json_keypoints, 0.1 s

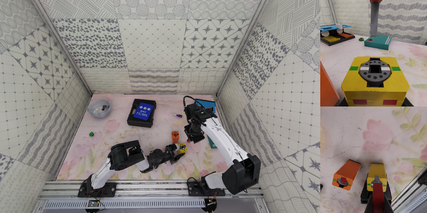R 223 -225 173, 4 1 -100, -91 -42 -4, 11. L 203 -179 49, 40 -91 -11, -91 -40 2, 52. Camera -106 -40 878, 63 -1 -78, -1 -100 1
{"right": {"points": [218.8, -226.2, 292.6, 237.7, -218.3, 173.4, 209.2, -231.4, 172.1]}, "left": {"points": [155.1, -69.4, 61.8, 170.3, -193.1, 49.2, 236.0, -164.1, 48.1]}}

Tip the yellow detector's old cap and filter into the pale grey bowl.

{"right": {"points": [210.1, -213.9, 297.7, 223.1, -210.4, 178.0, 204.4, -217.7, 177.4]}, "left": {"points": [156.0, -71.0, 54.2, 173.5, -193.1, 44.3, 229.3, -170.2, 44.4]}}
